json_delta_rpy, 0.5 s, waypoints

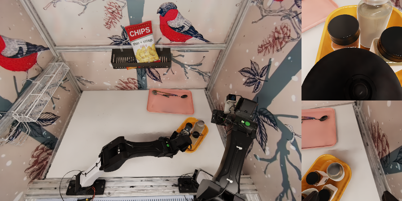R 262 -424 290, 66 -16 -73, -23 -97 0, 74. L 245 -254 83, 62 -48 -61, -66 -75 -8, 60. Camera -124 -55 883, 65 0 -76, -2 -100 -1

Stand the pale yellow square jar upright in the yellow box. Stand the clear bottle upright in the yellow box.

{"right": {"position": {"x": 0.1, "y": 0.2, "z": 0.0}, "grip": 0.86}, "left": {"position": {"x": -1.9, "y": -4.2, "z": -6.7}, "rotation": {"roll": -0.8, "pitch": -0.8, "yaw": 0.4}, "grip": 0.50}}
